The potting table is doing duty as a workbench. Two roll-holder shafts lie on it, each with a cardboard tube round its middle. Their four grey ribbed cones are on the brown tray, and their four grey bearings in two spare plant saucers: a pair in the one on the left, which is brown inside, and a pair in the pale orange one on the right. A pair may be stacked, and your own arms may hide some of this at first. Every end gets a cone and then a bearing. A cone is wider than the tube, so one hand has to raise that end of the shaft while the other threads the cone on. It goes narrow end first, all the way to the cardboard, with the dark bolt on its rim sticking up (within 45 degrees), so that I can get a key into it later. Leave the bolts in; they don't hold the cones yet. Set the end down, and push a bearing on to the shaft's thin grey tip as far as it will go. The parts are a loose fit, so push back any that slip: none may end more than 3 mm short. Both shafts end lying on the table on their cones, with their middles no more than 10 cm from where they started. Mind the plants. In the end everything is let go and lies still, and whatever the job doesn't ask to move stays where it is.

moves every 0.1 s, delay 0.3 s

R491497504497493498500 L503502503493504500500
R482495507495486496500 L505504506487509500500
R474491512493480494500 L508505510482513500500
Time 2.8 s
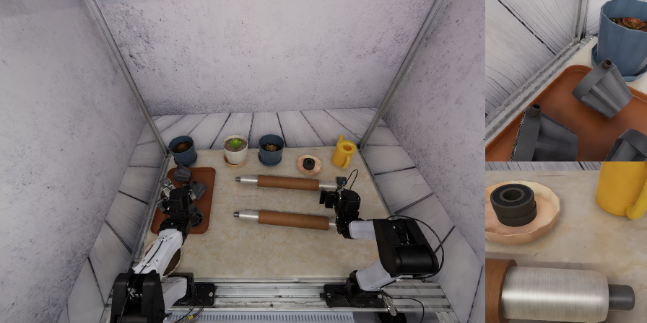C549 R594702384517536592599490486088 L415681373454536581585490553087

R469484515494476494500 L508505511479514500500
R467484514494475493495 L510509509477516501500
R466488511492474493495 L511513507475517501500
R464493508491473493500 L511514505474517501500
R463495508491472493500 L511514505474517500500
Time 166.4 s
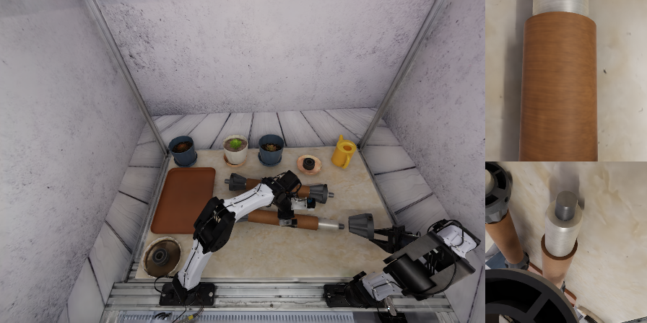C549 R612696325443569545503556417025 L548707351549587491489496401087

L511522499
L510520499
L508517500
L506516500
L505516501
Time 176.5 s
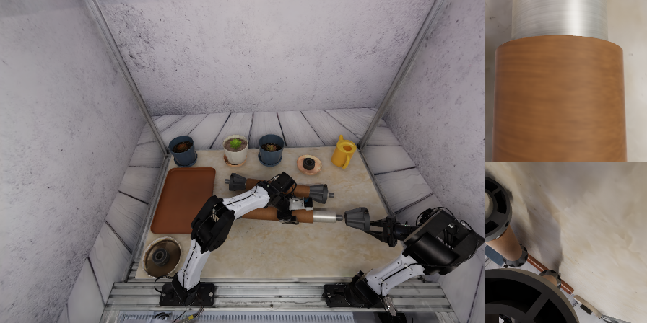C549 R616708338432562539507558419025 L550708352561578489485497401060

R491503497497501506490 L498503499
R490503497497501506490 L498503499
R491503498497501506490 L498503499
R494502499498501504490 L498503499
R497501500499501503490 L498503499
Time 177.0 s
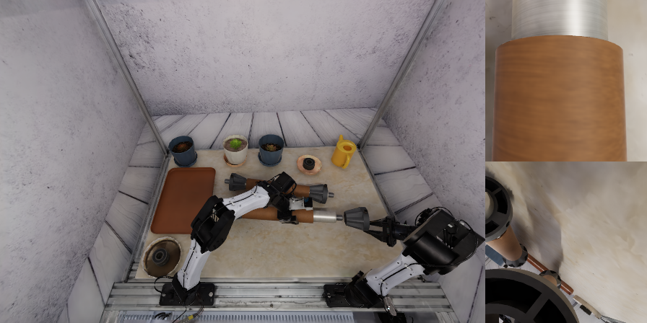C549 R615708339432562539507559419025 L550708352561578489485497401060

L498503499
L498503499
L498503499
L498503499
L498503499
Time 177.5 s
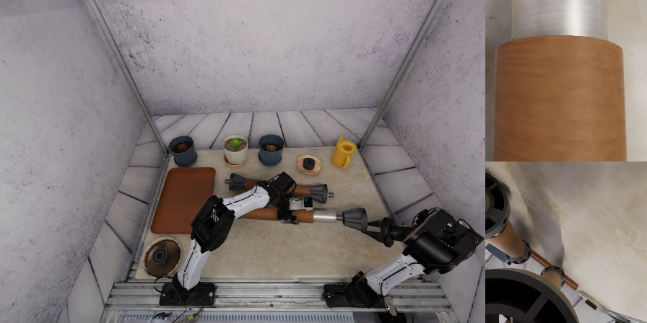C549 R613709338429559539504558418025 L550708352561578489485497401060

R495499500 L498503499
R490499500 L498503499
R491499501 L498503499
R492497502501501497490 L498503499
R494495504502501495490 L498503499
R494494504503501495490 L498503499
R494494505503501495490 L498502499
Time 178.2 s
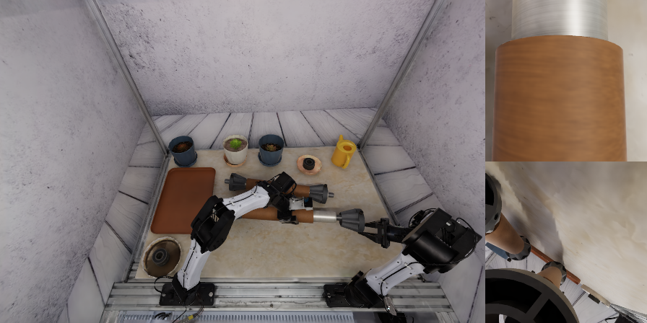C549 R610710338427558537502555417025 L550708352561578489485497401060

R494495505503501496490 L498502499
R494496505503501495490 L498502499
R496495505503501495490 L498502499
R500496505503501496490 L498502499
R502496504504501496490 L498503499
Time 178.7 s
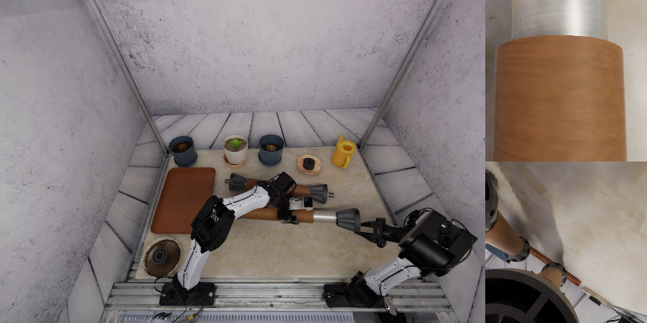C549 R606709338428559537502555416025 L550708352561578489485497401060

R503497504504501496490 L498502499
R503497504504500496490 L498502499
R504496504504500496490 L499502499
R504496504504500495490 L499502499
R504496504504500496490 L499502499
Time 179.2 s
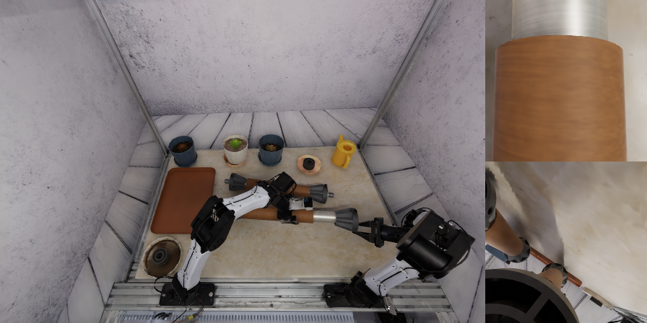C549 R604709338428559537501554416025 L550708352561578489486497401060

R503497503503500497490 L499502499
R502498502 L499502499
R502500502
R501500502
R501499502
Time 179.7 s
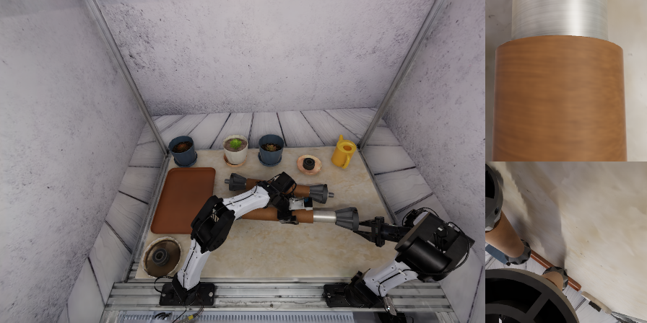C549 R605708339430560539502556417025 L550708352561579488486496401060

hold
hold
hold
R499500501
R496501501
R494502501
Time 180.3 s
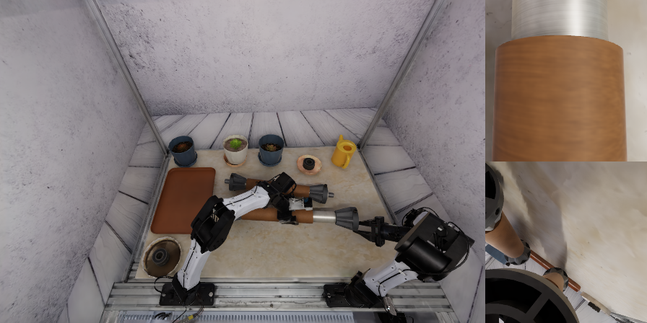C549 R605708339430560539503557418025 L550708352560579488487495401060

R492503501
R490504500
R489505499499500502490
R489505499
R490505500
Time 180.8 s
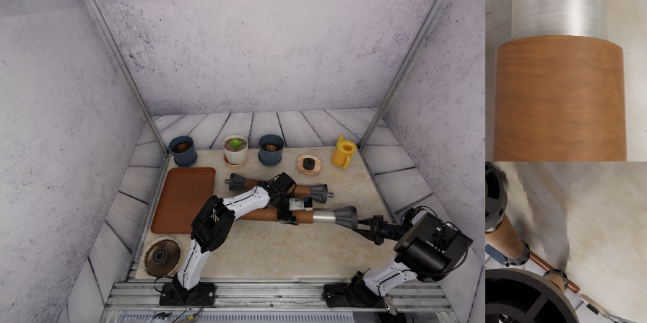C549 R604708340431561539504558418025 L550709351560579488487495401060

R492504500
R495503500
R497502500
R498502499
R498502499
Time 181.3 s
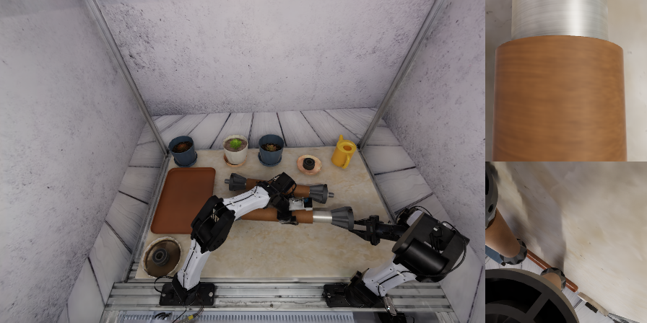C549 R601709340430561538505557418025 L550709352560579488487495401060

R498502500
R499501500
R500501500
hold
R495501501
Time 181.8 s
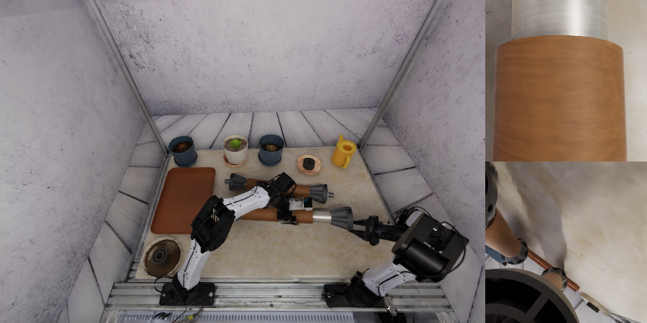C549 R601709340430560538504557418025 L550709352560579488487495401060

R489502502
R484503503
R483503504
R490503504
R496502503
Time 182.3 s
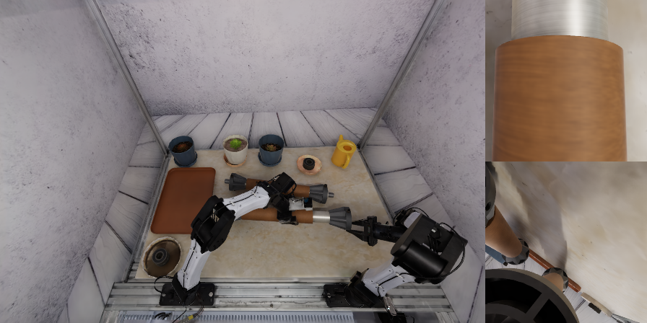C549 R598710340430560539503557418025 L550709352560579488487495401060

R500504502500500500514
R501506501500500499512
R502507500501500499511
R503511499 L501498499
R508513497499499497500 L503495498
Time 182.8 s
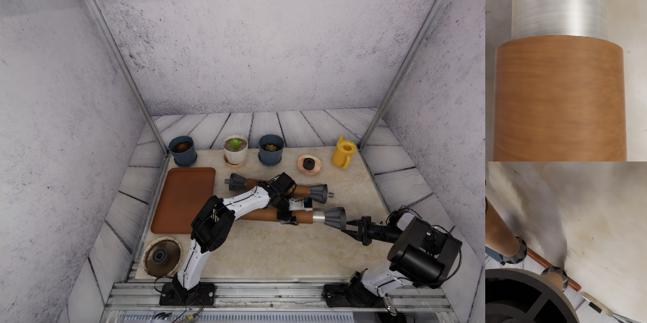C549 R594710341429559539502557418030 L550709352560579488487495401060

R513513496498498496500 L504492498499500497490
R518513496498498496500 L504492498499500497490
R522513495498497495500 L504492498499500497490
R521508499498496494509 L504492499499500497490
R515503500497495493509 L504492500499500497490
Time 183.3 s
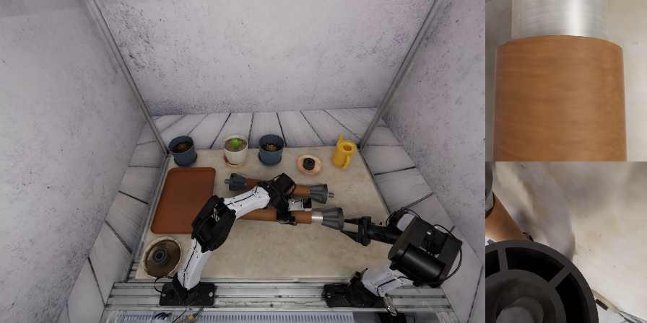C549 R594710341428556541499559419036 L549711352558581489487496401060

R507498502495495494516 L504491502499499497490
R503495503493495495512 L504491502500499497490
R502492505493496495518 L504491503500499497490
R501490507493496495512 L504491503500499497490
R501496502492497495507 L504491503500499497490
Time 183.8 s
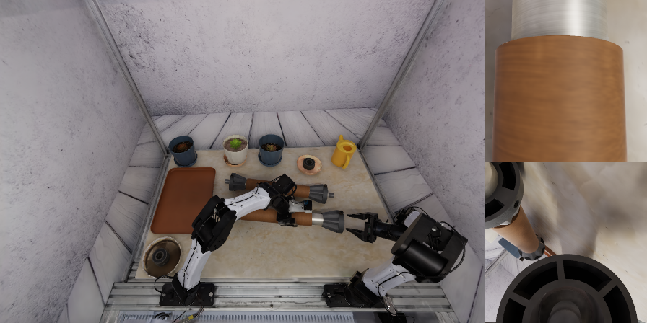C549 R600707344429554545498562422052 L549711350558581487485495401060

R502504497492498495500 L504491503500499497490
R503510493491498495500 L504492503500499497490
R504512493492498495500 L504492503500499497490
R504513493493497494500 L504492503500499497490
R505513494493497494500 L504492503
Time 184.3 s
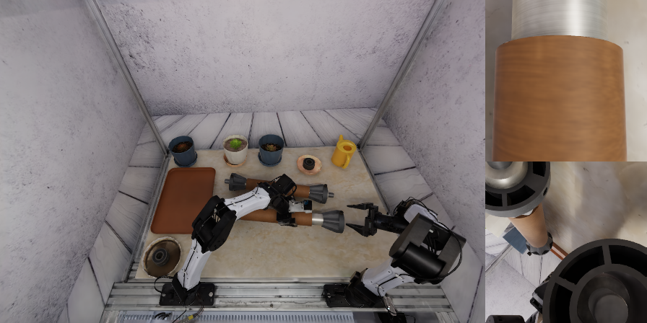C549 R599701348428554544499562422067 L549711350558581487485495401060

R505513494494497494500 L504493502
R505513494494497494500 L504494501
R504512494494497495500 L504495500
R503511495495498496500 L503495499
R502508497497499497500 L503495500
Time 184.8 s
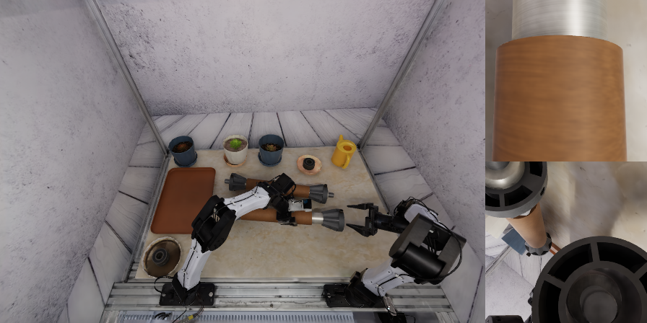C549 R599701348428555543499561421067 L549710351559580487486494401060

R501504498 L502496500
R500502499 L502496500
L501497501
L501497501
L501497501
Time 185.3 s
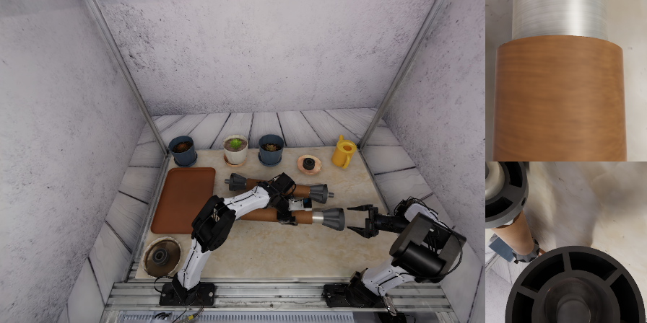C549 R600703346430560539503557418067 L549710351559579487487494401060

L501497500
L501497501
L501497501
L501497501
L501498501
